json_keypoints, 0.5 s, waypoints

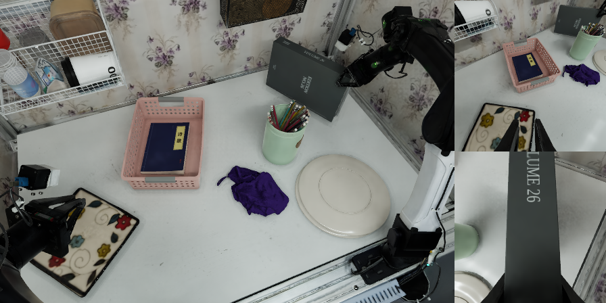R 462 -404 164, 45 31 -84, 44 -89 -9, 44. L 267 337 271, 66 -56 -50, -64 -77 2, 15. Camera -50 161 779, 53 -20 -83, -36 -93 0
{"right": {"points": [407.1, -441.3, 264.0, 447.5, -375.8, 166.5, 475.8, -433.1, 160.9]}, "left": {"points": [187.7, 404.1, 331.4, 255.5, 323.6, 271.3, 277.9, 350.3, 270.7]}}

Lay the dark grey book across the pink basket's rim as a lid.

{"right": {"points": [348.5, -470.2, 282.4, 422.9, -397.0, 222.4, 427.1, -413.1, 211.3]}, "left": {"points": [187.7, 404.2, 331.3, 255.1, 323.0, 271.4, 278.4, 350.8, 270.8]}}
